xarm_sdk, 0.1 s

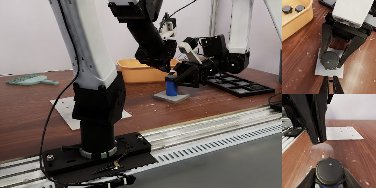R 220 2 56, -8 98 -16, 100 7 -1, 40. L 198 43 103, 35 -61 -71, -86 -52 2, 7. Camera -429 419 266, 86 -41 -32, -43 -90 0
right.set_servo_cartesian([219.8, 1.5, 56.2, -174.9, -80.6, 89.2])
right.set_gripper_position(367)
left.set_servo_cartesian([197.6, 43.1, 103.3, 178.7, -44.9, -58.0])
left.set_gripper_position(62)

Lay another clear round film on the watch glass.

right.set_servo_cartesian([219.5, 1.4, 56.3, -174.4, -80.5, 88.7])
right.set_gripper_position(319)
left.set_servo_cartesian([208.0, 29.0, 111.2, 180.4, -49.1, -61.7])
left.set_gripper_position(19)
